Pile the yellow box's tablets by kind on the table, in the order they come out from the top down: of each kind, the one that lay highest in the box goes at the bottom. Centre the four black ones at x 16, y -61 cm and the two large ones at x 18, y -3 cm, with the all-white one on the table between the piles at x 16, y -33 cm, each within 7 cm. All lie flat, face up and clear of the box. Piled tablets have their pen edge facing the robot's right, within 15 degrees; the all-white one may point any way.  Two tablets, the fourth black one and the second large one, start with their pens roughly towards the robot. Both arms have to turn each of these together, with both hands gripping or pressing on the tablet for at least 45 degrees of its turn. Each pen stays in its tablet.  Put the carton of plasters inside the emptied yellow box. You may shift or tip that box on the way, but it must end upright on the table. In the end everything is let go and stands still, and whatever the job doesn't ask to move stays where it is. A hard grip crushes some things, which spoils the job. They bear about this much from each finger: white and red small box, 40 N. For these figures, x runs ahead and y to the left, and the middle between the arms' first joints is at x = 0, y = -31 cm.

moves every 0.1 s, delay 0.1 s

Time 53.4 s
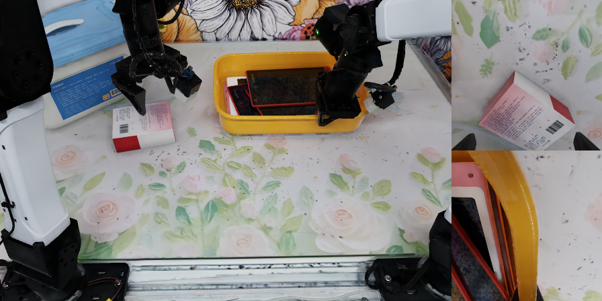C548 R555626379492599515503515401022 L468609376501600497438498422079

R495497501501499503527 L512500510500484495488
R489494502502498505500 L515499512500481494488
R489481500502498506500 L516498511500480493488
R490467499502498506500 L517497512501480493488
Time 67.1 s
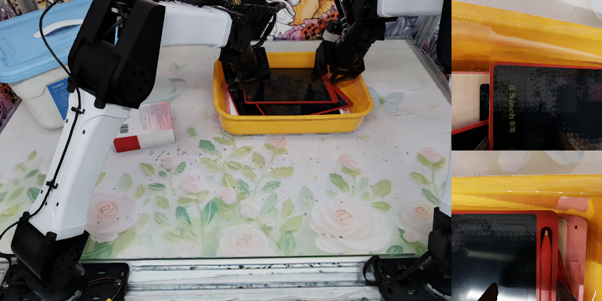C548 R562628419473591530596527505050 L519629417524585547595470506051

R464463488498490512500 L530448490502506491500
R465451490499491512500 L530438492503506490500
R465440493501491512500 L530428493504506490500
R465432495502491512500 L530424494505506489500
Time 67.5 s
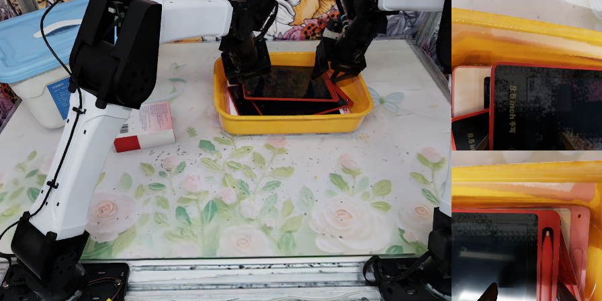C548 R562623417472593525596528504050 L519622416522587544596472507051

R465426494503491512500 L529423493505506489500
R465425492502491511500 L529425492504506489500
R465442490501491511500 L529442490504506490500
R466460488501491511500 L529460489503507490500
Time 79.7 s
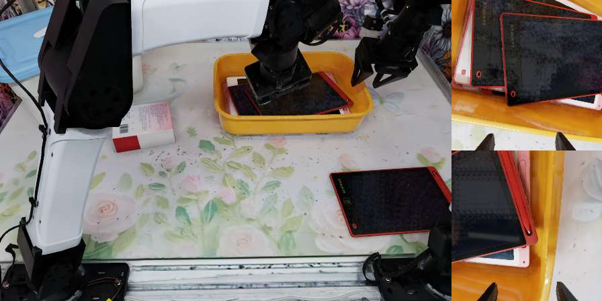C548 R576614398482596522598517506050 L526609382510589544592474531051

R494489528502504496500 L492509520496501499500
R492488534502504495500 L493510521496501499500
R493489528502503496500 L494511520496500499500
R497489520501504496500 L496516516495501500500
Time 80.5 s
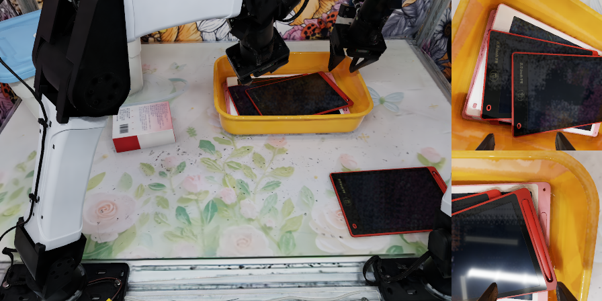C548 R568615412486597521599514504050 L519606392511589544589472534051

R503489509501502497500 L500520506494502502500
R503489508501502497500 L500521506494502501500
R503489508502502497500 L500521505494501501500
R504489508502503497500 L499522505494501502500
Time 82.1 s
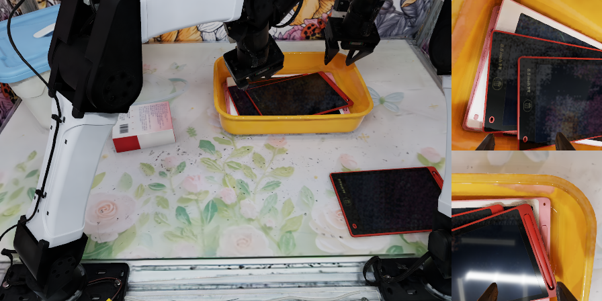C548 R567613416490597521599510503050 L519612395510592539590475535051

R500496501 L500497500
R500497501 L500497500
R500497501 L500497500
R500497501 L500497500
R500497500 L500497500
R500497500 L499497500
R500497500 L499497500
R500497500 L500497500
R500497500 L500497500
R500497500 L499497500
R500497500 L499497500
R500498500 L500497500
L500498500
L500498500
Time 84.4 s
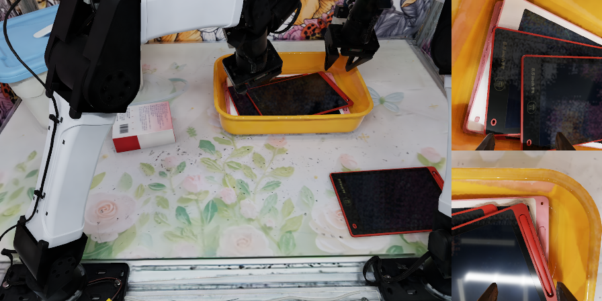C548 R568619415490597521599510502050 L518618394510592538590476536051

R500521504 L502525505
R500518504 L503522506
R500516504 L502521505
R500515503 L501522503
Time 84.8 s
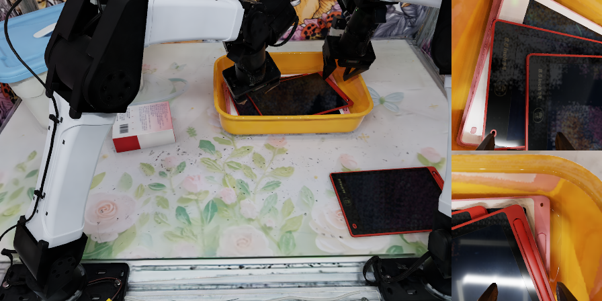C548 R568625416490597522599510502050 L518622395511591539590474535051

R501515501 L500523502
R501514501 L500522502
R501515500 L499522502
R501515499 L498523501
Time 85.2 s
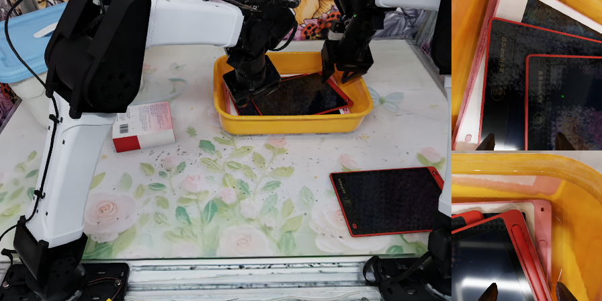C548 R568627416490597523599510502050 L519624395512591540590473535051

R501516499 L498524501
R501515498 L498524501
R501513498 L498522500
R501512498 L498521500
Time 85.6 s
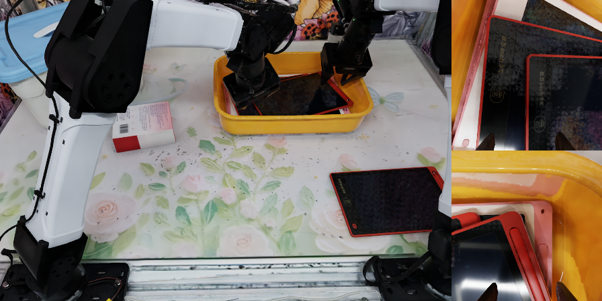C548 R568629417490596524599510502050 L519625395512590541589472535051

R501511498 L497521500498500503500
R501511497 L497521499498500503500
R501511497 L497521499497500503500
R501510497 L497520499497501503500
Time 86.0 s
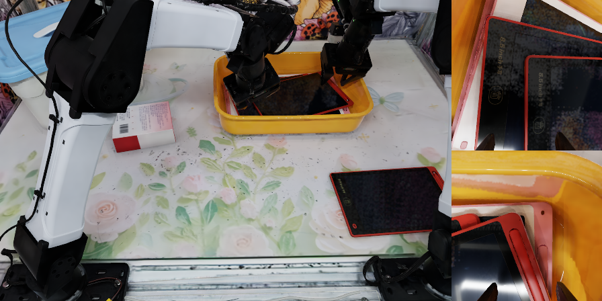C548 R568629417490596524599510502050 L519626395512590541589472535051

R501509498 L498516499498501502500
R500508499 L498511499
R500507499 L499505500
R500505499 L499504498
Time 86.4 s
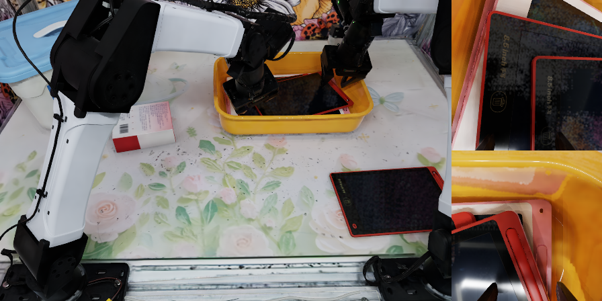C548 R569630416490597523599510502050 L518629396511591541590473535051

R500504499 L499504497
R500504499 L499504497
R500504499 L499504497
R500504499 L499504497
R500504499 L499504497
R500504499 L499504497
R500503499 L499504497
R493503497 L499503498
R485503495499499501500 L499504498
R479503494 L499504497
R474503492499499502500 L499503497
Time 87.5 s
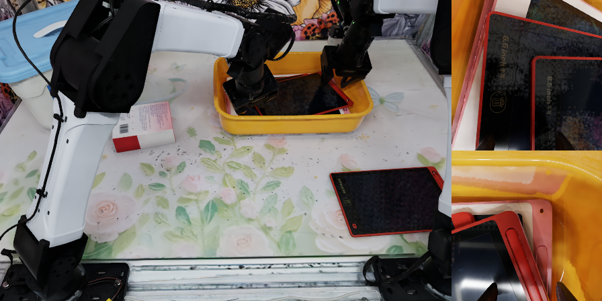C548 R568630417489597524599510502050 L518630396511591541590473534051

R473503491 L499503497
R477503489498499502500 L499503498
R484503488498495503500 L499504498
R490503487498490503500 L499503498
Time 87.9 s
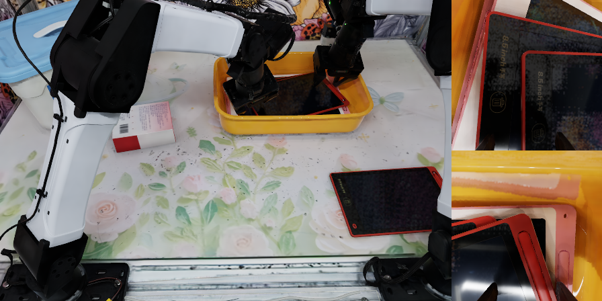C548 R564630417489596526599511504050 L518630396511591541590473534051

R493502486499483505500 L499503497
R496502485500477506500 L499503498
R497501484500476506500 L500504498
R498501482499476504500 L501504498
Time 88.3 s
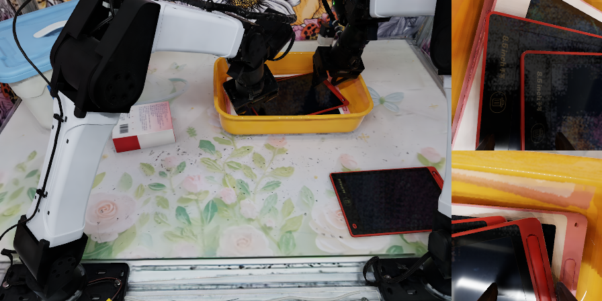C548 R563631418479594528597516520050 L518630396511591541590473534051

R498500481498482502500 L503506499
R498500480497487501500 L506507500
R497500479495492500500 L510507502
R495500478494494500500 L514506503499500499500
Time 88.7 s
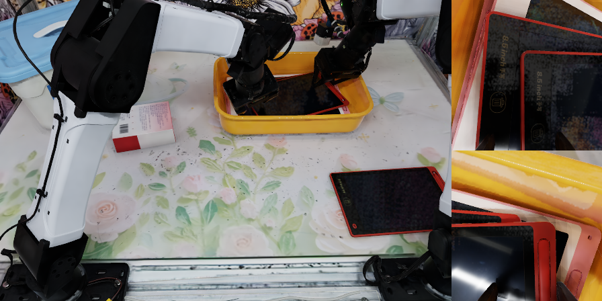C548 R563631418473592528593518533050 L519630396511591540590474534051

R492500475492495501500 L519503504501501496500
R487500473491495503500 L522499504502501493500
R483500471490494505500 L527496505503502490500
R479500469490494506500 L533492507504503488500
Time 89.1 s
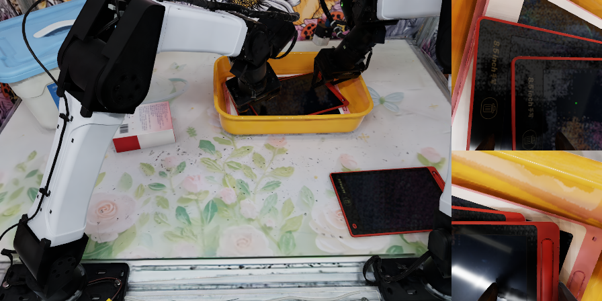C548 R562631417471592526592519535050 L520629398512590542590472534051

R477499469490493506500 L534488507505503488500
R475498469490493506500 L534484506505503488500
R475494469490493506500 L532480505504503488500
R475491469490493506500 L532475505504503488500
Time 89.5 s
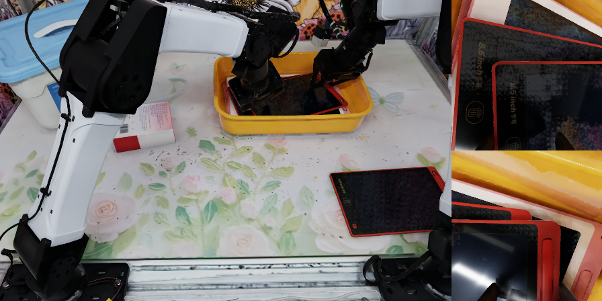C548 R562631416470592526591520536050 L522629399514589543590470533051

R475484469490493507500 L532468505504503488500
R475478469489493507500 L531460504505503488500
R473464470489493508500 L529448504505503488500
R471451473491494510500 L527436504506503487500
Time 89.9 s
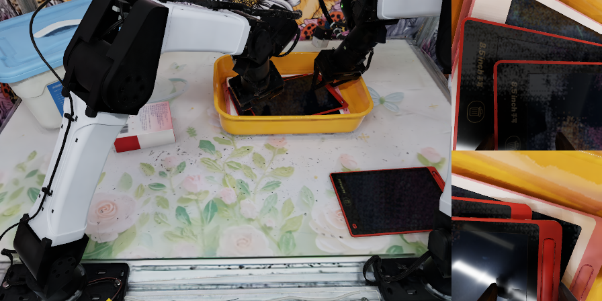C548 R562630414471593521591521535050 L521628398512591540590473534051

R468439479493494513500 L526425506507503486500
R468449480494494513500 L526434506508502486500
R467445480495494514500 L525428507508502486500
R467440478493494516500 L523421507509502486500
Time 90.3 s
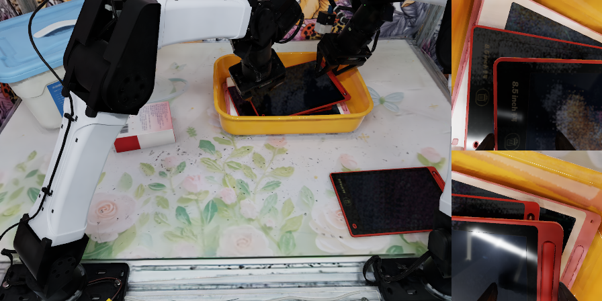C548 R559619413466593517590526536050 L524619398515591539590471533051

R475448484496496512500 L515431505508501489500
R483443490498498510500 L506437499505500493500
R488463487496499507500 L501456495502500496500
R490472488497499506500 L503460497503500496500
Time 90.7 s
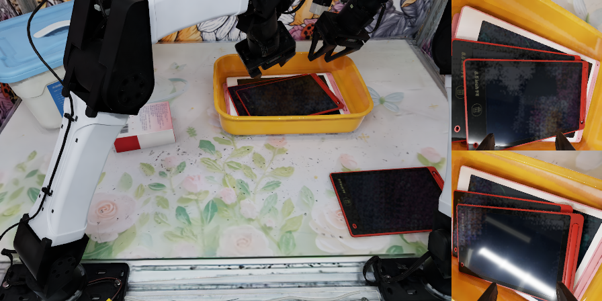C548 R555606412458590514586534537050 L527605400521588542588465531051

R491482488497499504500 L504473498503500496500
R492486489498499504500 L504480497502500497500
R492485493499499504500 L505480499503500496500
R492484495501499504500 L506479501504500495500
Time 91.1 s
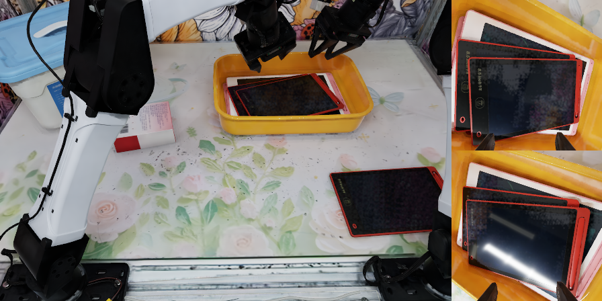C548 R554605410457590510586537536050 L526603399520589541589465531051

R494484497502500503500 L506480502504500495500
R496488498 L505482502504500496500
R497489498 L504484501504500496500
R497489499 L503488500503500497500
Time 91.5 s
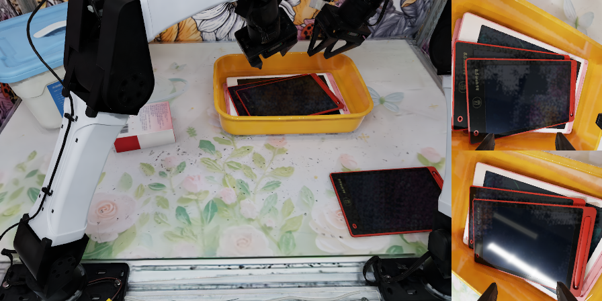C548 R553604409455589510585539536050 L527601400522588543588463530051

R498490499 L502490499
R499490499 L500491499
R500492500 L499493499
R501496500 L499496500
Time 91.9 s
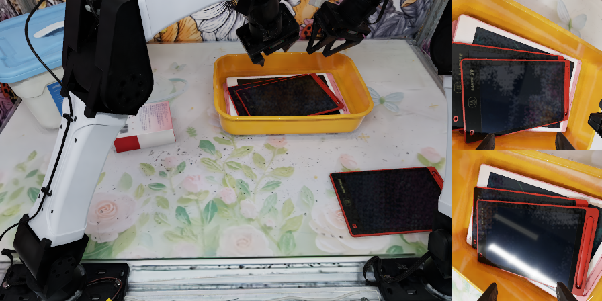C548 R553601409455588512585538537050 L528598400524586544587461529051

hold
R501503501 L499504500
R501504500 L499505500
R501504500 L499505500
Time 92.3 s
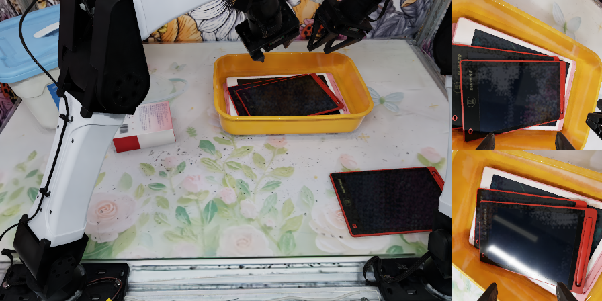C548 R553600409455588512584538537050 L527597400525586545587460529051

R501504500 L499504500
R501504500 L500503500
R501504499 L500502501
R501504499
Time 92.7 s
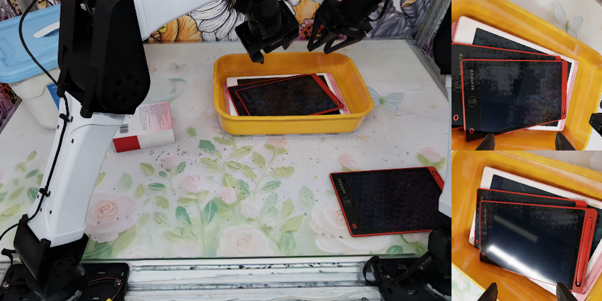C548 R553601409455588512585538537050 L527598400524586545587460529051

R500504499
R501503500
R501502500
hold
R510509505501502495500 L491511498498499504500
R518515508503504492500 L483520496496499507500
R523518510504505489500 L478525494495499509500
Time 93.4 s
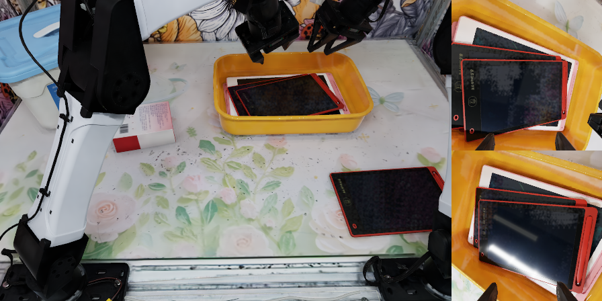C548 R553603408457589511585537537050 L527600399523587543588462530051

R523515511506505489500 L478523495497499509500
R522507513508505491500 L480514499499499507500
R520502513509505492500 L482507501501499505500
R518498512508504493500 L485501503503500503500
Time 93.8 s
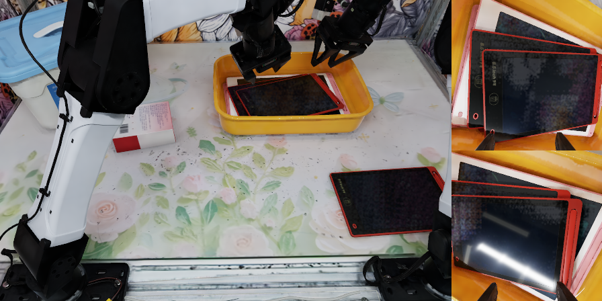C548 R558611409465593512589529534050 L522610396515592537590472533051

R515496512508504494500 L487498503503500503500
R514496510507504495500 L488497504503500502500
R514497508506504495500 L489496504503500502500
R514497508506503495500 L487499503502500503500
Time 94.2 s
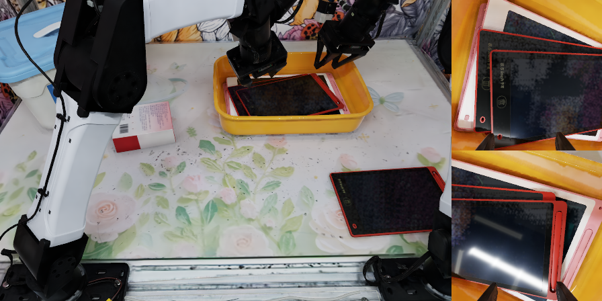C548 R560613410469594516591524534050 L521612396514592537590473533051

R514496509506503495500 L487499503502500503500
R512494508506503496500 L489496503503500502500
R510492507505503497500 L491494503503500502500
R509490506505502498500 L492491503503500501500
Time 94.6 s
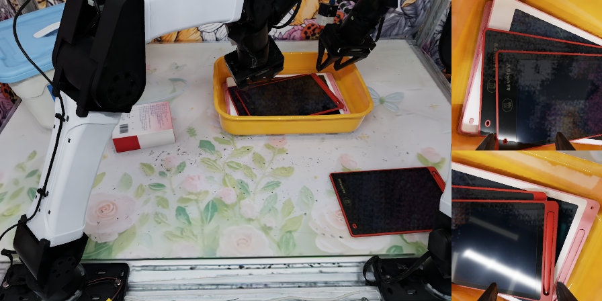C548 R561614411472594517592521533050 L519614396512593536591475533051

R508490505505502498500 L493489504503500501500
R508490505504502499500 L493489503503500501500
R508490505504502499500 L493489503503500501500
R507491505504502499500 L493491503
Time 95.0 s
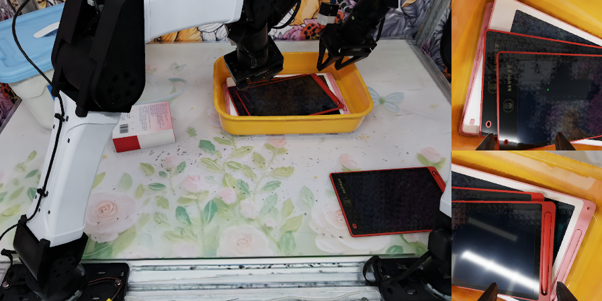C548 R562613411472594519592520533050 L519613396512592537591475533051

R504494504503501499500 L494494502
R501497502 L496500500
L498504499
L500505498
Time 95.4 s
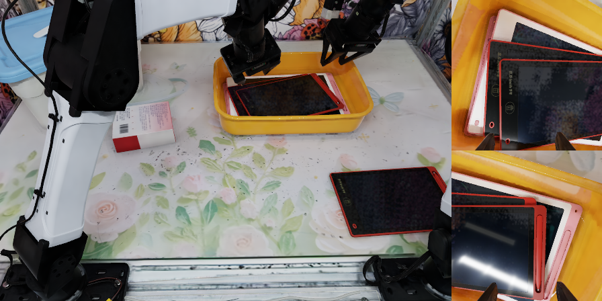C548 R564611413473594522593519532050 L517611397512591539591474533051

L501503499
L501503499
R499502499 L501503499
L501503499
R499502499 L501503499
L501503499
L501503499
L501503499
L501502499
L501503499
L500502499
L500502500
L500502500
L500502500
R499506500 L500508499
R498512500499500501500 L500514499
R498521500 L500523500
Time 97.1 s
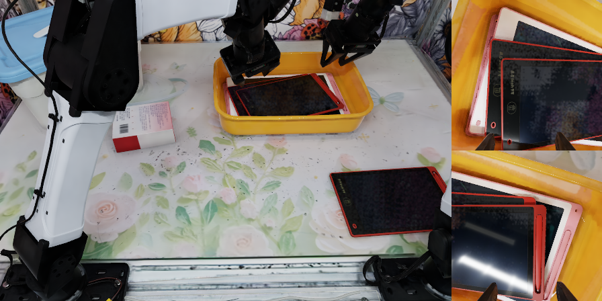C548 R564613412474594521593519532050 L517613396511592538591476533051

R498527501 L502525502
R498531502 L504524504502500498500
R498528504 L505521505503500497500
R498521507503500502500 L506516507503500497500
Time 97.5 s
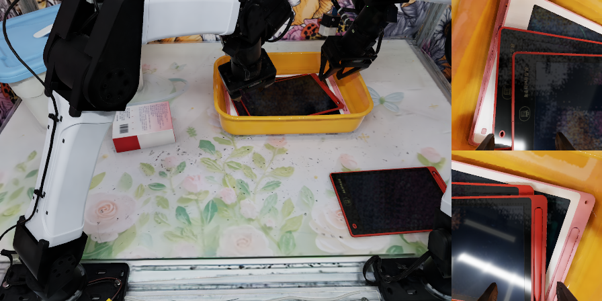C548 R564622410474595519593519531050 L515622395509593536592478533051

R497518508503500502500 L506513507503500497500
R497517506 L506512507503500497500
R497515505 L505514505
R497515503 L504514504
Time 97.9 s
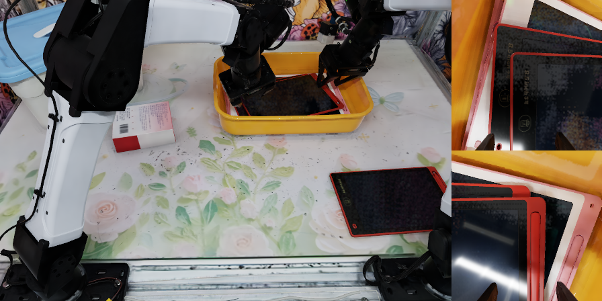C548 R564626411474594522593519532050 L516626395511592538591476533051

R497515503 L504513504
R497515501 L504512503
R497516501 L503514502
R497518500 L502514503
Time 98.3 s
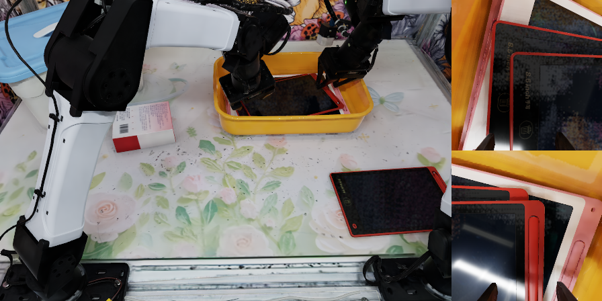C548 R564628412473593524593518532050 L516628396511592539591475533051

R497517500497500501500 L502512503
R498516500497500501500 L502510502
R498515500497499501500 L503508502
R498514499497499501500 L502507502
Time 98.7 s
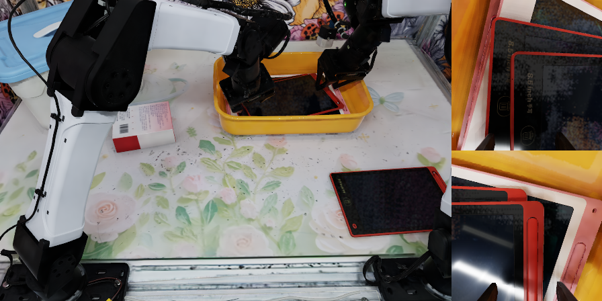C548 R564629412473593524593518532050 L516629396512591539591475533051

R498514499497499501500 L502506502
R498514499497499501500 L502506502
R498512498497499501500 L501506501
R498507499 L501506500
